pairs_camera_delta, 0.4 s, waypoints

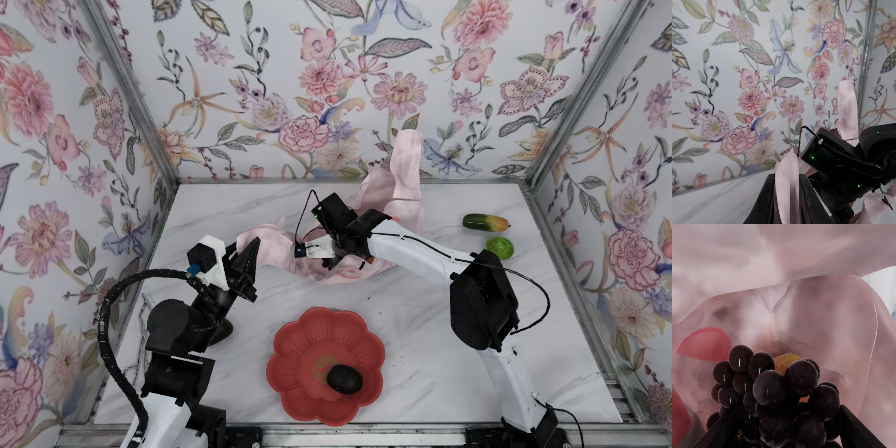R 6 61 947, -15 17 97, -15 -98 15, 69. L -150 32 664, 43 -83 36, 89 33 -31, 17. Camera 868, 0 -64 -77

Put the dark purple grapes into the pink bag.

R: position x=+2 y=+4 z=+1 rotation rx=-1.4 ry=+0.7 rz=+0.1 grip=+26 | L: position x=+1 y=+0 z=-1 rotation rx=+0.4 ry=+0.0 rz=+0.2 grip=-17
